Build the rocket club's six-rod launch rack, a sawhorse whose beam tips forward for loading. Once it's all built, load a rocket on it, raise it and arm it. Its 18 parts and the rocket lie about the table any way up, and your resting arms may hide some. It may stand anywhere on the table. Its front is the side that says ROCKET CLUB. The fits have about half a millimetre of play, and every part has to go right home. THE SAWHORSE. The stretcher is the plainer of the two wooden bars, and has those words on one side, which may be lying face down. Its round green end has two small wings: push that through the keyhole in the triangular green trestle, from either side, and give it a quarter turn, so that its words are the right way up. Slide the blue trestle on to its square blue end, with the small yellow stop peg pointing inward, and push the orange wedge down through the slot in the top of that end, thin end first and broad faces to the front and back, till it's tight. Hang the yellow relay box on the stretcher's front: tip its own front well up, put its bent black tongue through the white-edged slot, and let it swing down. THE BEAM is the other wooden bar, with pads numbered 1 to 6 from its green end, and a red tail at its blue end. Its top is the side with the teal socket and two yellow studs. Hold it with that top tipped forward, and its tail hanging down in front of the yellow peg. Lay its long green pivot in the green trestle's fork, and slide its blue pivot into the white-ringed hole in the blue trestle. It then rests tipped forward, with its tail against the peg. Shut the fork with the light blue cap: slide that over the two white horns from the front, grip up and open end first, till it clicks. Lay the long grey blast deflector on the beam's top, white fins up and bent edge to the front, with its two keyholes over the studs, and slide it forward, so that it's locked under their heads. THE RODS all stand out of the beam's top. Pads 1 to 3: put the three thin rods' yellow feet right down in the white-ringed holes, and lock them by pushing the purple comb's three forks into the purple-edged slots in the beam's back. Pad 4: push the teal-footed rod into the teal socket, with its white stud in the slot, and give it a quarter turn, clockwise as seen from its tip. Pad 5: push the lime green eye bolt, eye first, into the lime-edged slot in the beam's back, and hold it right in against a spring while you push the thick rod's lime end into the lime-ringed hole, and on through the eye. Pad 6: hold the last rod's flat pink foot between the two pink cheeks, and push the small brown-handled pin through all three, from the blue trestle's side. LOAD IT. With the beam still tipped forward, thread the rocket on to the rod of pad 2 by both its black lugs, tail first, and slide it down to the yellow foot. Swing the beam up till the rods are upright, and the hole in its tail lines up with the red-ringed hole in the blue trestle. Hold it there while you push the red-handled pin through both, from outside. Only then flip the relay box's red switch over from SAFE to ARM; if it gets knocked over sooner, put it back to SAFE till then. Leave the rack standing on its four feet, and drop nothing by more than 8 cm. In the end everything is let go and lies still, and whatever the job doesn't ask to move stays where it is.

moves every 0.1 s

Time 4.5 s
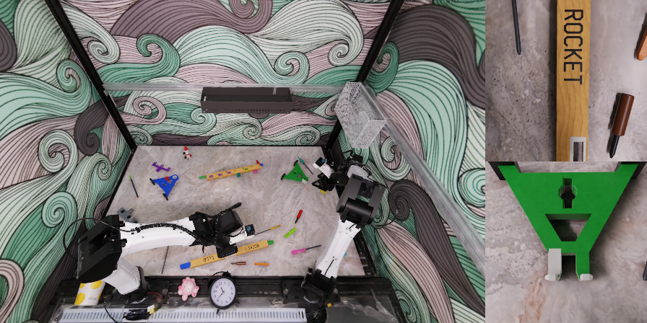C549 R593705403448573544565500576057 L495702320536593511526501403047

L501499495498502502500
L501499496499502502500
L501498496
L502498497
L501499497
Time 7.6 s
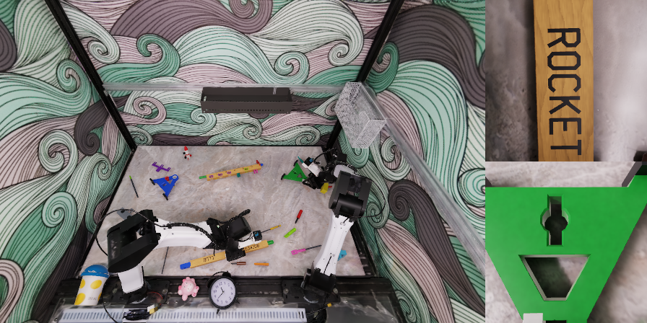C549 R585715412451576544565498576057 L502716321536593509523501403047

R496508496 L496506499
R498504498 L498503500
hold
hold
hold
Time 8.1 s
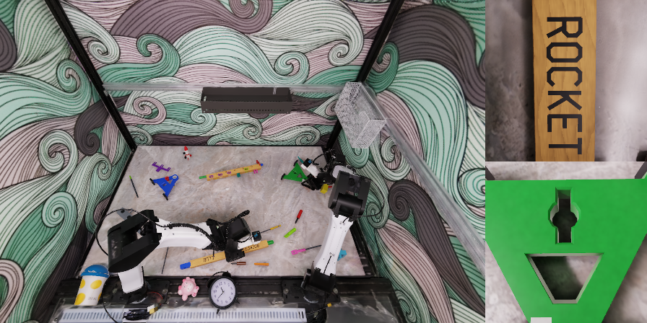C549 R584717411451576542565500576057 L501718321536593509524500403047

R500500500500500500460 L499500500500499500460
R500500500500500500460 L499500500500499500460
R500500500500500500461 L499500501500500500474
R500500500500500500463 L499500500500500500476
R500500500500500500463 L499500500500500500476
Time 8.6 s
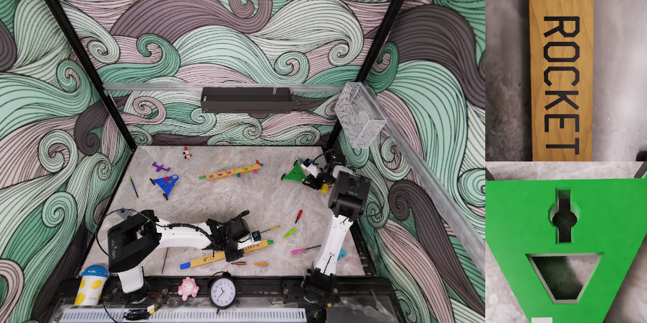C549 R584717411451576542565500576037 L501718321536593509525500403026

R500500500500500500463 L499500501500500500476
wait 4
R497489502 L499485500
R495478504 L499470501
R493467506 L501469514500493500490
R491457507 L505469527501487499490
R493460507 L510476541501480498490
R497463507505500501490 L509484548501476499490
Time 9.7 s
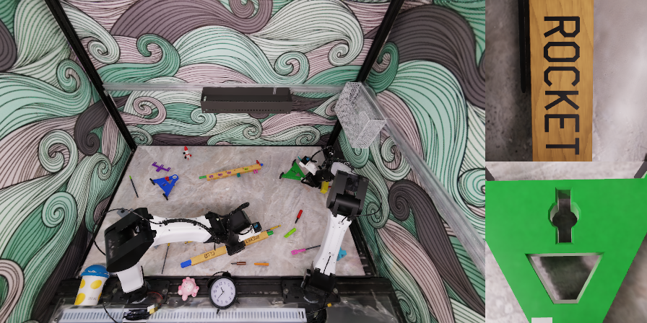C549 R582714411451579538565504576037 L503711328535593512536499407026

R500467507506500501490 L508493549500474500490
R501468508507500500490 L507498548500474501490
R501467509508500500490 L507498548500474500490
R501467510508499500490 L508495549501473500490
R501468510508499500490 L508494550501473499490
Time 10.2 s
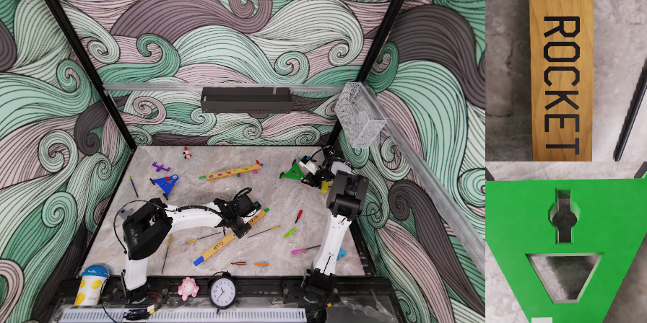C549 R582712411452579538566504575037 L506713345529593522563499422026

R501472509508499500490 L507494550501473500490
R499482505505499501490 L506495550501473500490
R498494502502499502490 L505496550501472501490
R499503500 L501495535501480501490
R499506499 L500496531501481501490
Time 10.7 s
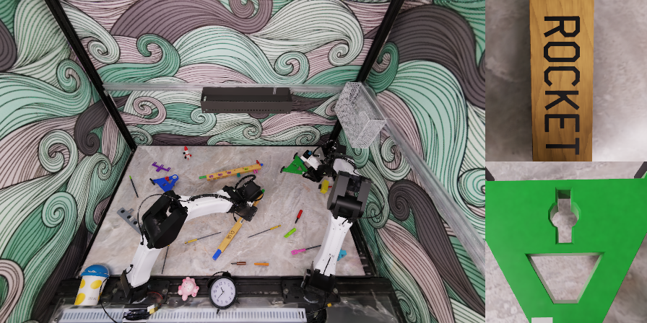C549 R582704413452576543565499576037 L509713362522593530583499444026

R500507499 L498496528500483501490
R500507499 L502495531500483501490
R500507499 L499495525501487501490
R500507499 L497495521501488502490
R500507499 L496496517501489502490
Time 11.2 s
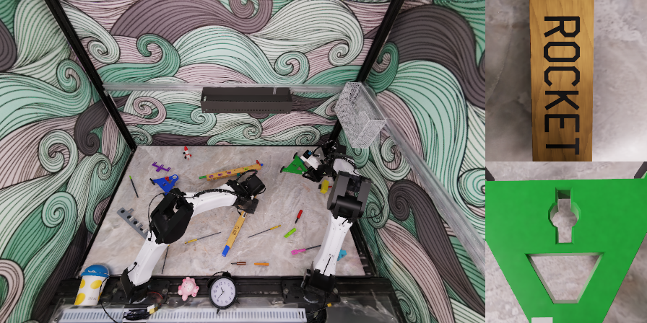C549 R582704413451576543565499576037 L510714370517593532591498458026

R500507499 L499495518501490501490
R500506499 L498496518501491501490
R500505499 L497495517501491502490
R500502500 L497495516501492502490
L498495515501492502490
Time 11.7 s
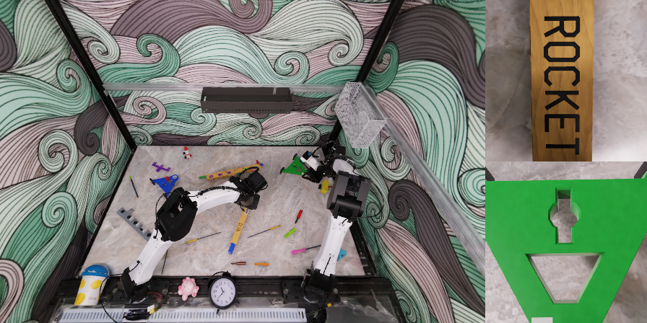C549 R582706413451576542565500576037 L511714375514593534594498466026

L497496515501493502490
L496496512501494502490
L495496509501496502490
L495495507501497502490
L497494507502497501490
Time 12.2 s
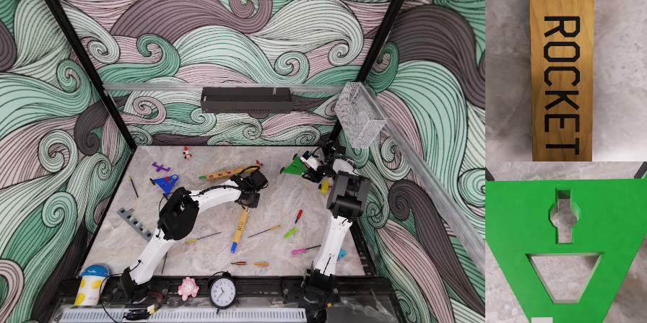C549 R582706413451576542565500576037 L511714376512593534595499469026

L497494508502497501490
L498494508502498501490
L498495507
L498497504
L498500501
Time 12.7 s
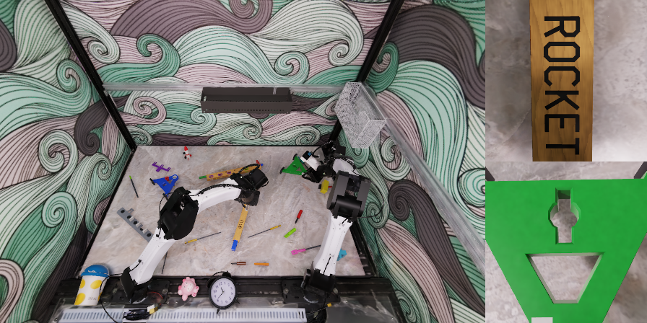C549 R582706413451576542565500576037 L511713378511593535596500471026

hold
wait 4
L502504498
L503507497
L504510497
L504512496499501499490
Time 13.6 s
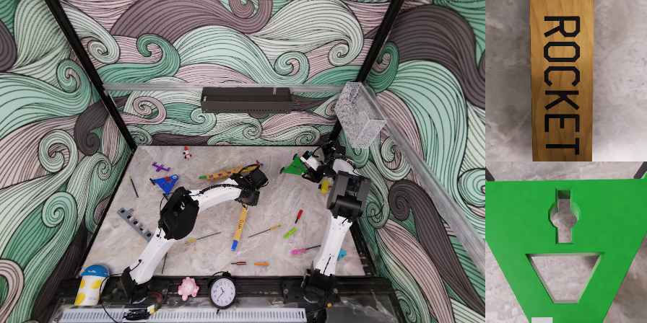C549 R582706413451576542565500576037 L511713378510593535596500472026

L503514497
L502514497
L502516496
L501514495
L501512495
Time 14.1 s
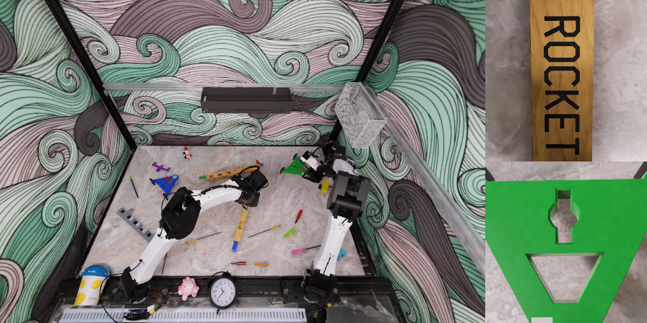C549 R582706413451576542565500576037 L511716379510593535596500472026

L501509496
L502507496
L501507496
L501508495
L501507496
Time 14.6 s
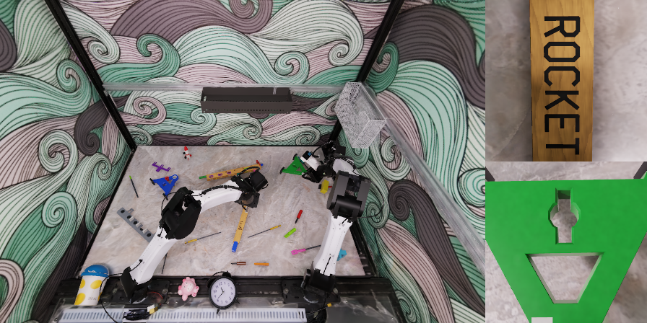C549 R582706413451576542565500576037 L511718379510593535596500472026

L501504497
L502502498
L501502498
L500502498
L500502498
L500502498
L500502498
L500502498
L500501498
L500501498
L500502498
L500502498500500500521
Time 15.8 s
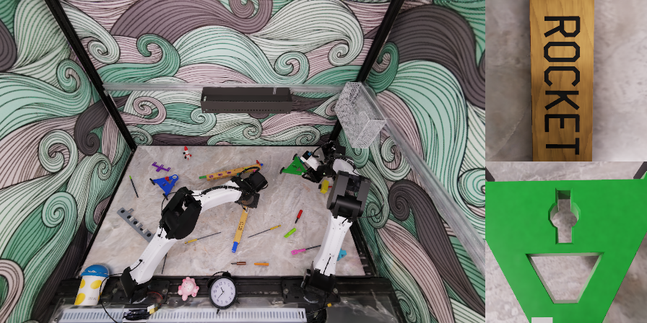C549 R582706413451576542565500576037 L511718378511593535596499471026

L500502498500500500521
L500501498500500500519
L498499500
L498499500
L498499500
L498499500
R488490496496504505490 L496485495
R476480493491508509490 L494471489
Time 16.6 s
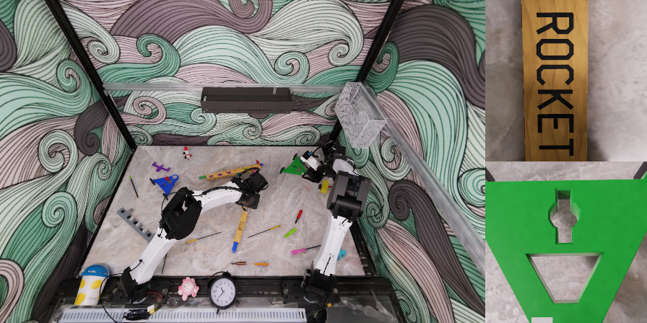C549 R581706413451577541566503575037 L511718378512593535596499471046

R466470489487512513490 L483459485501498500500
R457460487485513515490 L474446484504497497500
R459453489488512514490 L470440488508496493500
R465452489490511513490 L470441494511495491500
R470456490491510512490 L472448499513494489500
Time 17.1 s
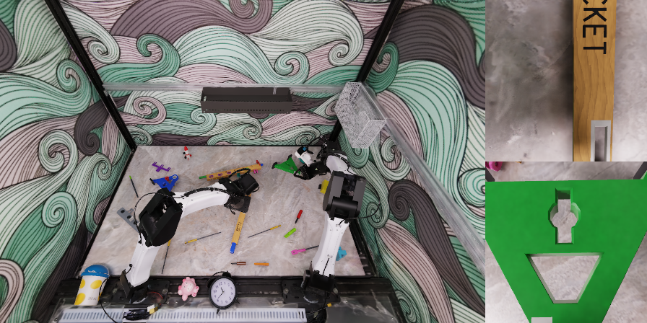C549 R569699409445577534574526562037 L499707367511593534596499474046

R478465493493508509490 L481461505512495491500
R477465493494507508490 L478463507512494491500
R475463493494507508490 L476461507513494491500
R472459492493508509490 L469457503514493491500
R476460495496506507490 L478458507513494491500
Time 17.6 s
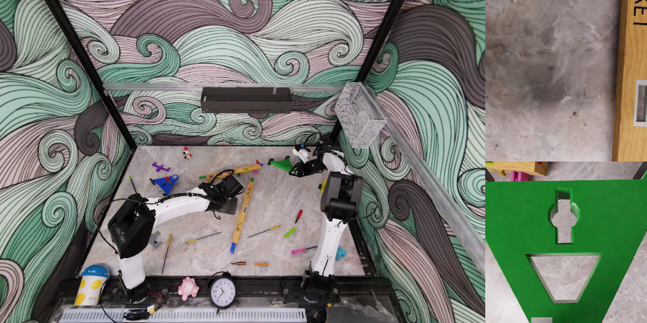C549 R562694406442576529577540549037 L487699363514590541598495479046

R476459495496506507490 L479457508514494490500
R476460493495507508490 L476460506513494491500
R473460491493508508490 L467461501513493491500
R477463492495506507490 L475462505512494492500
R476461492495506507490 L476460505513494492500
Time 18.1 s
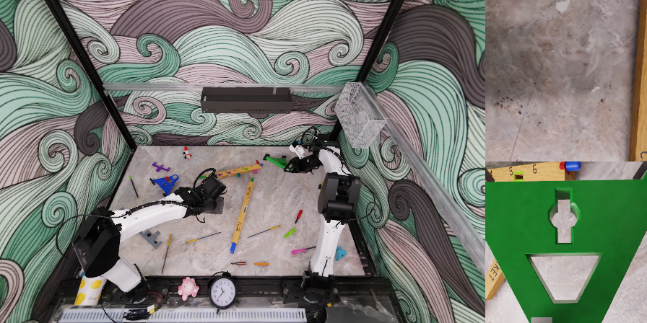C549 R555688405439575525578551537037 L476690360518585550598488484046

R476461492495506507490 L474462504513494492500
R474459491493507508490 L466462500513493492500
R477462492496505506490 L473465502512494493500
R472458490493507507490 L486471507510496495500
R468455487490509508490 L496481509507498497500
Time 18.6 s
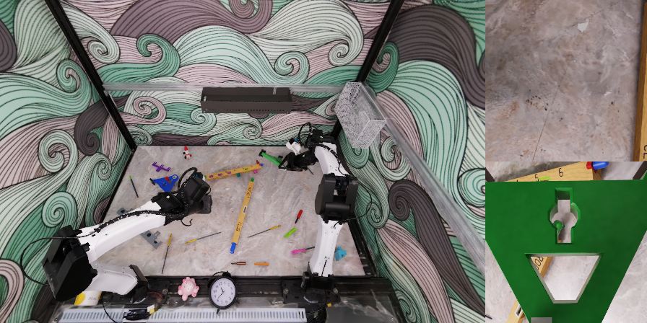C549 R548682403436574522577559525037 L467682358521580557598483488046

R473459489492507507490 L499487509506498498500
R469456487490508508490 L499487509505498498500
R468455485487509508490 L499487508505498498500
R475462487490508507490 L499487508505498498500
R470466486488508507490 L499487508505499498500
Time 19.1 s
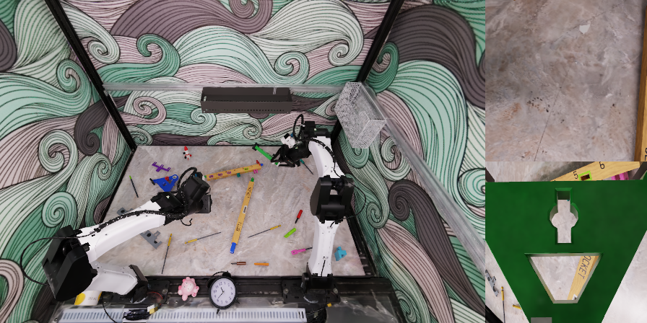C549 R537671400433572517574568505037 L466682359520579558598483489046

R468472484484509507490 L500488507505499498500
R464474483482511507490 L501489505504500498500
R460479484480511507490 L502491503503500499500
R461493483477512507490 L502494501
R462499484477513507490 L502497501
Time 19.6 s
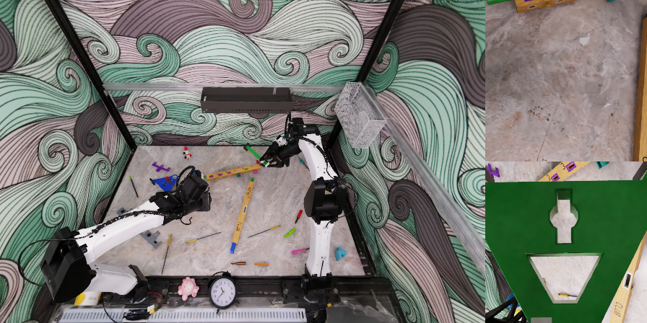C549 R524665395429570508568571479037 L466680360520577561598482490046

R463507487477513506490 L502497500
R463513487477513505490 L502498500
R463512489478512504490
R462513490479512504490
R463514491479512503490
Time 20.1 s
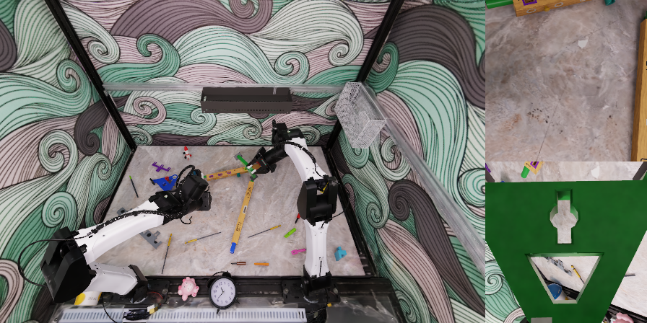C549 R510670389427568498560562449038 L466679361521576561598482490046

R463518491478512503490
R463520491477512502490
R463522491476512501490
R463523491476512500490
R463523490475511499490
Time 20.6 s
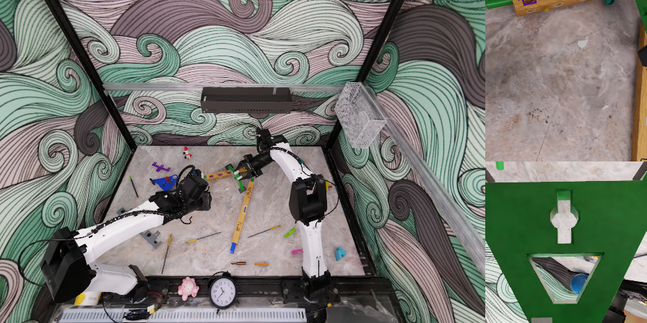C549 R496677385425566489551545426038 L466679361521576561598482490046

R464522490475511498490
R464521489475511498490
R475512494483508498490
R476507495486508499490
R478504497487507499490
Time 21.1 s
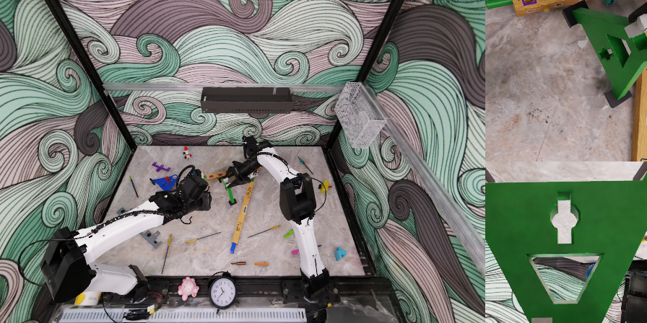C549 R486684381426564480544523413037 L466679361521576561598482490046

R478507495487507498490
R482507495490505499490
R485507493490504498490
R487506495491503499490
R487507496492503498490
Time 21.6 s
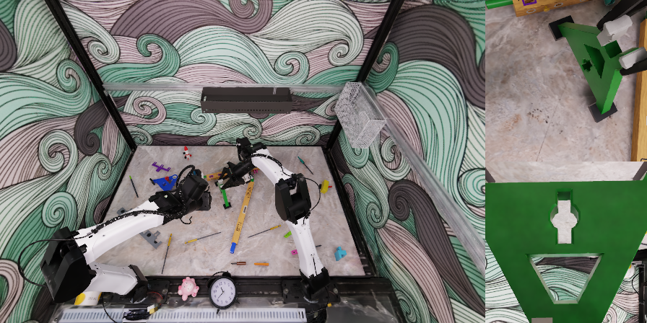C549 R479686380426563477538511408037 L466679361521576561598482490046

R488508494492502498490
R488506493493502498490
R489504494493502499490
R489504494493502499490
R491504495494502499490
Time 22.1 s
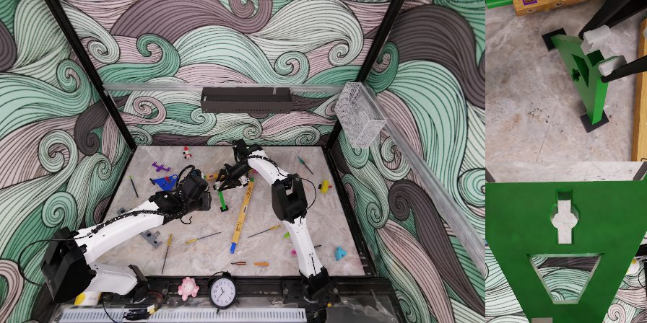C549 R476688379426562474535503406037 L466679361520576561598482490046

R493503495496501499490
R495502496
R496501497
R496501497
R496501497
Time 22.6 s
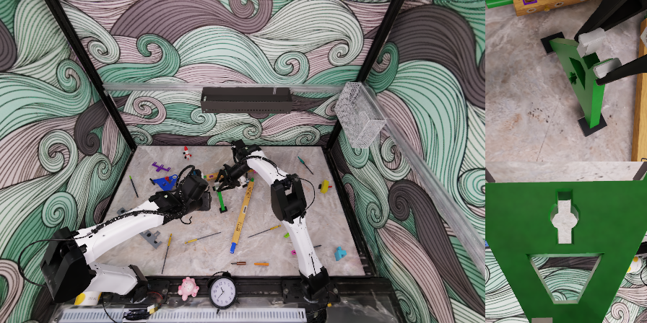C549 R475688378426562474534500406037 L466679361520576561598482490046

R497502497
R498501498
hold
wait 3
R500505500
R500508500
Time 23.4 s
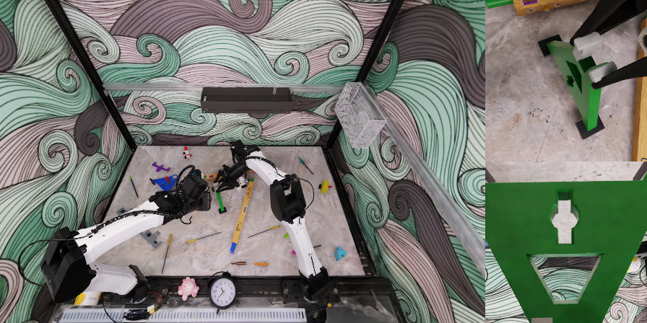C549 R474689378426562473535500406037 L466679361520576561598482490046

R501511500
R501513499
R502515498
R502515498
R502515498
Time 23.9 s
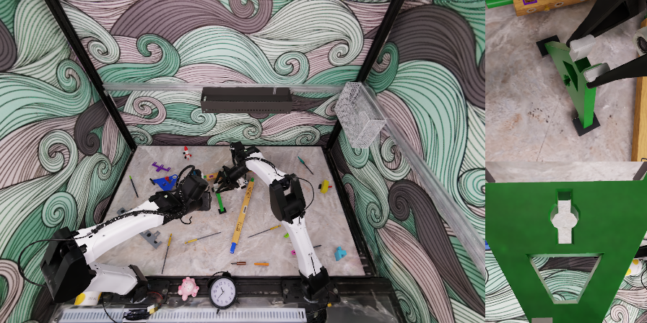C549 R474691378426562474535501406037 L466679361520576561598482490046

R502513498
R502510498
R502508498
R502507497
R502507497
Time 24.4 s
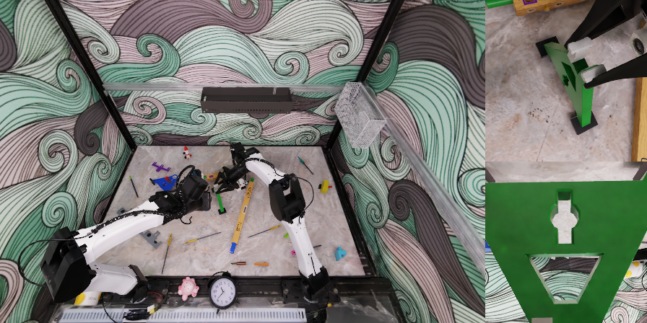C549 R474693379426562474535501406037 L466679361520576561598482490046

R503507497
R502505497
R501502499
hold
hold
R501500500500500499524
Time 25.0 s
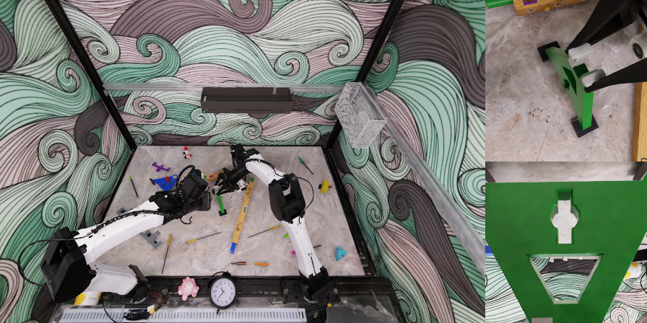C549 R474694378426562473535500406038 L466679361520576561598482490046

R501500500500500499524
R501500500500500499522
R502502500
R502502500
R502502501
R513492505 L500488488499498501500
R524482510 L499476475497495501500
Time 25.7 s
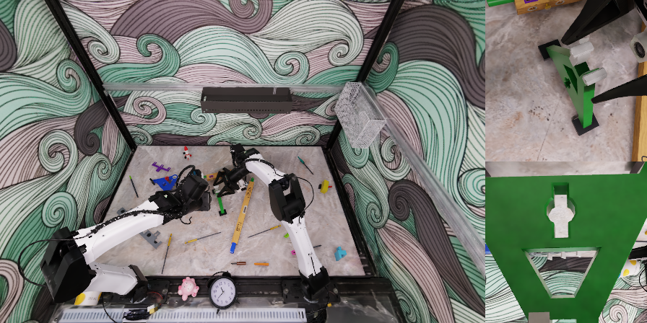C549 R474693377426561472535499406060 L466679360520577561598483490046

R533479512503500496500 L504482478497490503500
R540484512504500493500 L505494487497484504500
R543498504506498485500 L506517500496479507500
R541504498509496480500 L508535509495476510500
R541506497511495477500 L511540512498475511495
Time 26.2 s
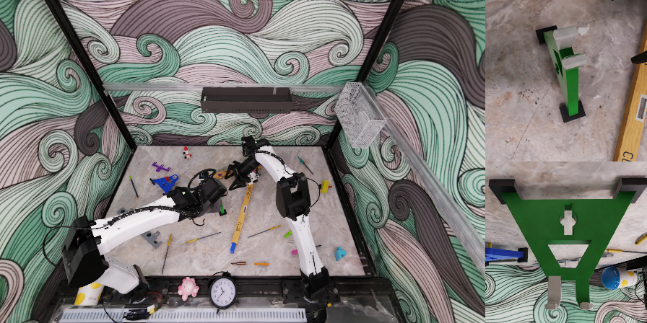C549 R488689382433571476535502406060 L474680357506581558599489505045

R542502497514494476500 L512535514502475510495
R534495499512496482500 L506520510504481506500
R534491499513496482500 L505518512507482506500
R537492500514496481500 L507520513508482508500
R533495500511497483500 L507518511507485507500
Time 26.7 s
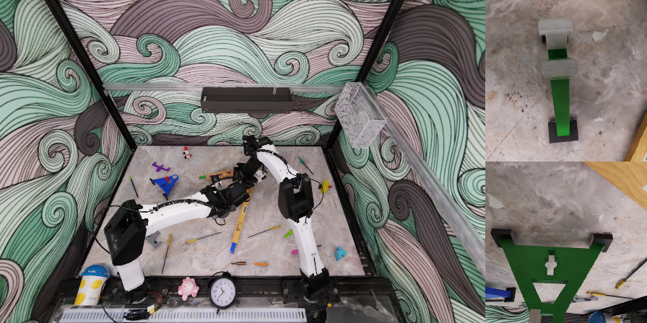C549 R498690382452586483541504409060 L482691362488580559597496526042

R537495501512497482500 L500514505505489506500
R540495503514496480500 L491503500504493504500
R545496502515495477496 L490496501504495503500
R545494504518495476500 L492496500503497503500
R546494506518495475500 L493497500502497503500
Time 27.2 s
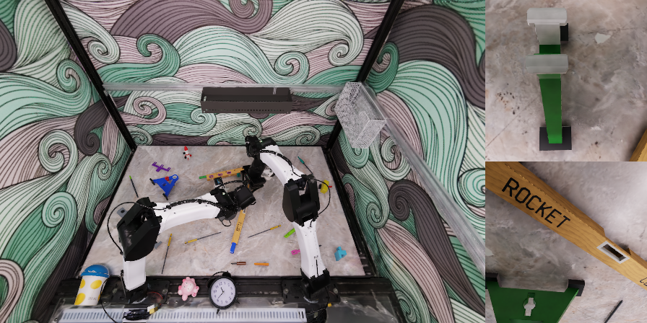C549 R510691380474596491546504411057 L483694363483578560595497531042

R547494508519495475500 L493497500502498504500
R548494511520495475500 L494498499502498503500
R549494511520495474500 L496499499
R549493512520495474500 L497501499
R549492514520495474500 L498501499
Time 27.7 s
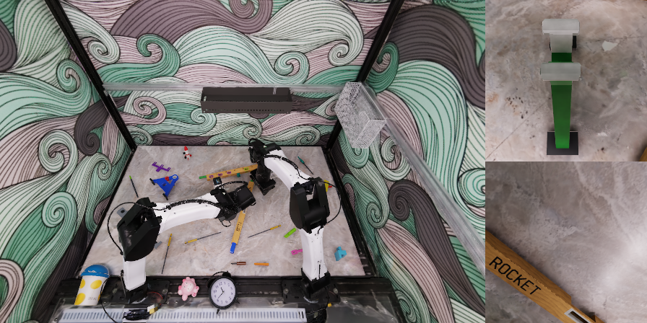C549 R524693380498600504552504415057 L481693363480576562594498533042

R548491514520495474500 L499502499
R548490514521495474500 L500502499
R550489515521495474495 L500502499
R551487516521496473495 L500502499
R550486518522496473500 L499502499
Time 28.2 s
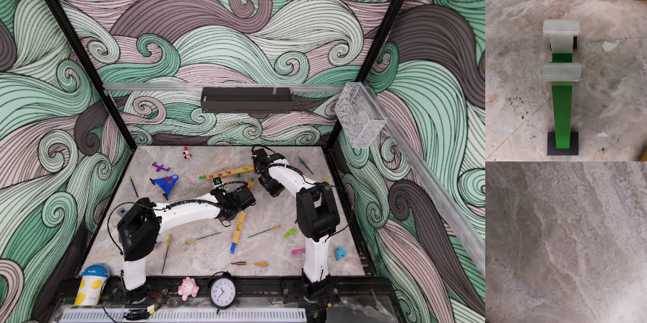C549 R540695380527594522560502420053 L481693363479576562594499533041

R549486517522496473500 L500502499
R547484516521496474500
R542482517520497477500
R535480518519498480500
R526480516516499485500
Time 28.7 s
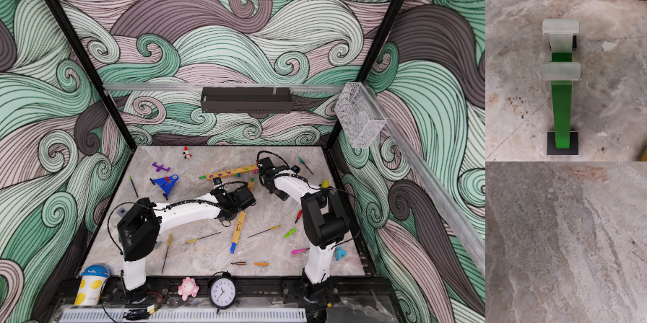C549 R552697381546581537565499424053 L481693363479576562594499533042

R522480513514499487500 L499502500
R521481511513500488500
R521482509512500488500
R520482508512500488500
R519482508511500489500
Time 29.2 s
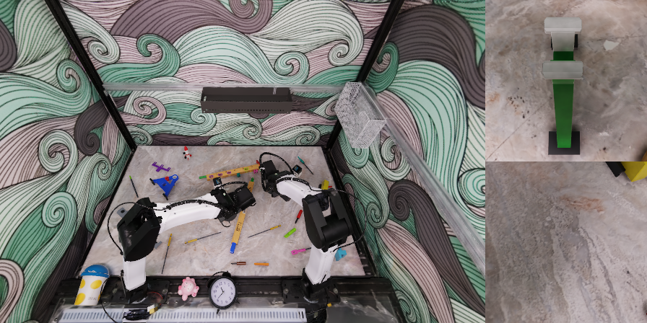C549 R557697383552573544567497426053 L481693363479576562594499533041

R519482507511501490500
R519481507511501490500
R516482506510502491500
R512482506509502493500
R510482506508502495500
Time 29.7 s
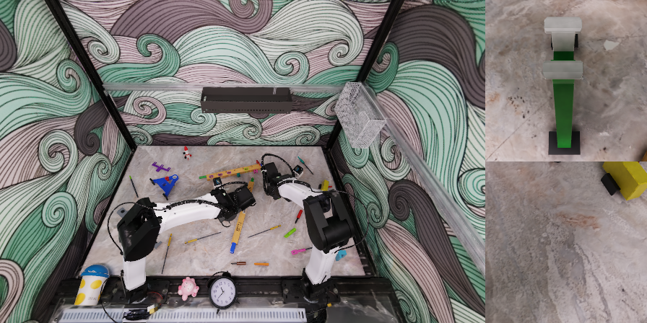C549 R559696383555568548568497427053 L481693363479576562594499533041

R509483504507502495500
R509484503507502495500
R509484503507502496500
R508486502506502496500
R506490502504502497500
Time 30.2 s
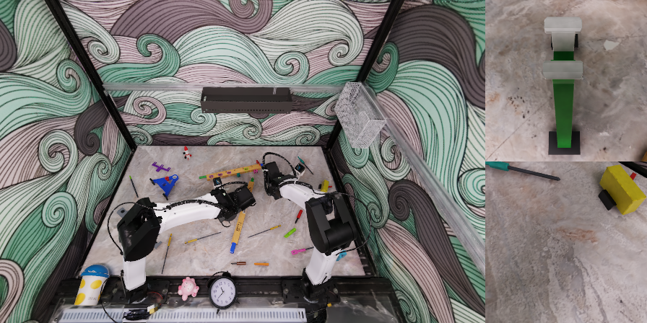C549 R561693384558564551567499426053 L481693363479576562594499533041

R503496501
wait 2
R500502500
R499502500
R499502500
R499502500
R499502500
R499502500
R499502500
R499502500
R500502500 L496510509
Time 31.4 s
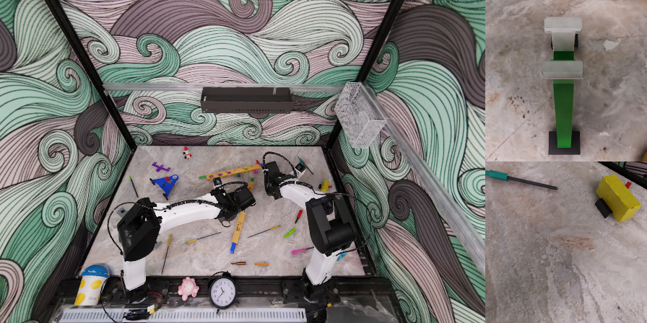C549 R562692384559562551566499425053 L481693363479576561594499533041

L493518516499499500500
R499502500 L494519516
L495518518
L498514516
L500512515
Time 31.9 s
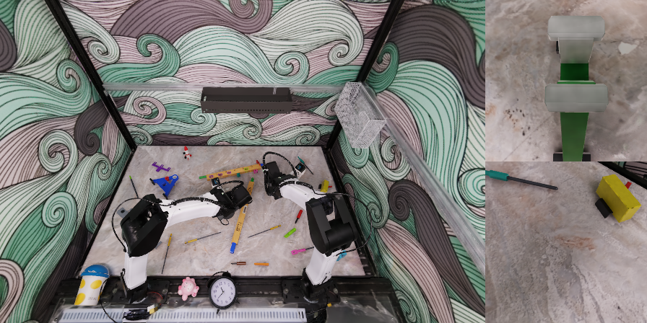C549 R562692384559562551566499425053 L478701368477577560594501534041

L501508512
L500507510
L500507509
L499507509
L499508510
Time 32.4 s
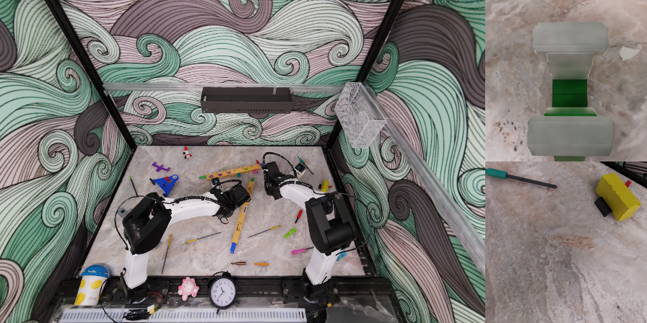C549 R562692384559562551566498425053 L477704371478577560594500534041

L499507510
L499507509
L499506508
L499504506
L500502505
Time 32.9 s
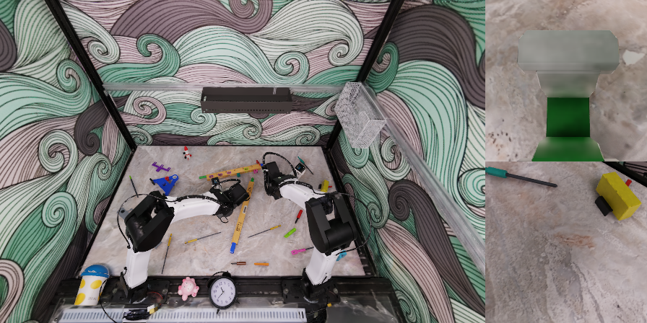C549 R562692384559563551566498425053 L477706372478577560594500534041

L500500504
L500500503
L500500503
L500500503
hold
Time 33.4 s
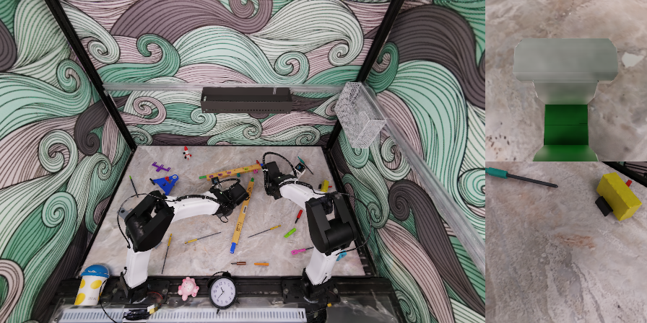C549 R562692384559563551566498425053 L477706373478577560594500534041

hold
hold
hold
L501499500500500500460
L501499500500500500460
L501499500500500500481
